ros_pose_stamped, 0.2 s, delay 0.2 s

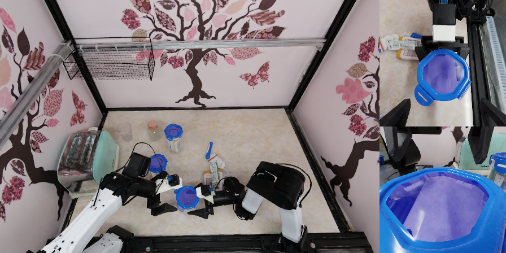R 148 59 81, -6 99 -14, 100 7 0, 75. L 144 119 165, 2 -74 -68, -100 -6 3, 91. Camera -124 55 875, 64 0 -77, -2 -100 -1
right_pose: {position: {x: 0.1484, y: 0.0594, z: 0.0813}, orientation: {x: -0.517, y: -0.552, z: -0.447, w: 0.477}}
right_gripper: {position: 0.0755}
left_pose: {position: {x: 0.1437, y: 0.1186, z: 0.1647}, orientation: {x: 0.672, y: -0.622, z: 0.282, w: 0.287}}
left_gripper: {position: 0.0910}

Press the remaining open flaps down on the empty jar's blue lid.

right_pose: {position: {x: 0.1474, y: 0.0585, z: 0.0792}, orientation: {x: -0.523, y: -0.553, z: -0.439, w: 0.478}}
right_gripper: {position: 0.0642}
left_pose: {position: {x: 0.1409, y: 0.1184, z: 0.1548}, orientation: {x: 0.691, y: -0.602, z: 0.294, w: 0.273}}
left_gripper: {position: 0.0798}
